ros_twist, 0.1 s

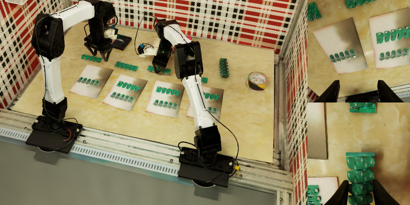R 434 -9 37, -1 22 -98, 100 -1 -1, 36. L 311 221 160, 0 1 -100, -33 -94 -1, 58. Camera -705 -290 1068, 66 18 -73, 26 -97 0

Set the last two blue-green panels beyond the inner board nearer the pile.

right_twist: {linear: {x: -0.006, y: -0.003, z: -0.042}, angular: {x: 0.00, y: 0.01, z: -0.03}}
right_gripper: {position: 0.026}
left_twist: {linear: {x: 0.000, y: 0.000, z: 0.000}, angular: {x: 0.00, y: 0.00, z: 0.00}}
left_gripper: {position: 0.058}
